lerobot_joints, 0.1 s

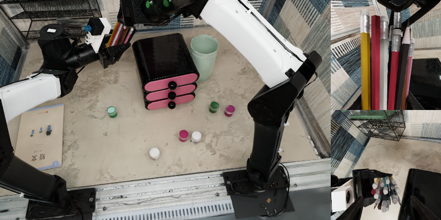R joints 40 108 129 -59 -4 25, 379 28 354, 54 56 -63, 42 -83 -38, 70. L joints -15 90 54 34 48 21, 398 71 270, 45 -89 -3, -85 -42 -31, 45. Camera -123 0 714, 51 -6 -86, -12 -99 0
{"right_j1.pos": 40.3, "right_j2.pos": 108.1, "right_j3.pos": 129.1, "right_j4.pos": -59.0, "right_j5.pos": -4.4, "right_j6.pos": 24.9, "right_grip.pos": 76, "left_j1.pos": -15.0, "left_j2.pos": 90.2, "left_j3.pos": 54.3, "left_j4.pos": 33.6, "left_j5.pos": 48.0, "left_j6.pos": 21.2, "left_grip.pos": 49}

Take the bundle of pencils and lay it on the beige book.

{"right_j1.pos": 39.9, "right_j2.pos": 106.2, "right_j3.pos": 130.9, "right_j4.pos": -62.8, "right_j5.pos": -4.6, "right_j6.pos": 24.6, "right_grip.pos": 77, "left_j1.pos": -10.3, "left_j2.pos": 85.2, "left_j3.pos": 49.6, "left_j4.pos": 32.2, "left_j5.pos": 50.8, "left_j6.pos": 21.2, "left_grip.pos": 0}
